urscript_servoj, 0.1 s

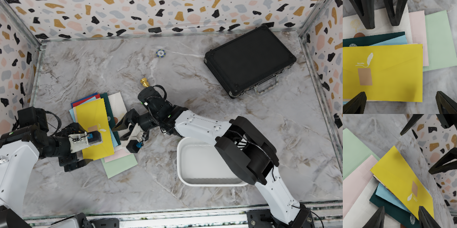R joints 47 137 93 5 -48 -87, 302 200 59, -20 89 -42, 47 46 76, 42. L joints 15 82 50 -52 27 93, 256 300 79, 19 -41 -89, -97 -21 -12, 86. Camera 51 38 828, 38 -2 -93, -5 -100 0
servoj([0.8153, 2.3829, 1.6223, 0.0798, -0.8393, -1.5196]) # right
rq_move(131) # right
servoj([0.2698, 1.4379, 0.8791, -0.8999, 0.4710, 1.6271]) # left
rq_move(1) # left

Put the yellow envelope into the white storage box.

servoj([0.3267, 1.4872, 0.8217, -0.8165, 0.4735, 1.6882]) # left
rq_move(0) # left
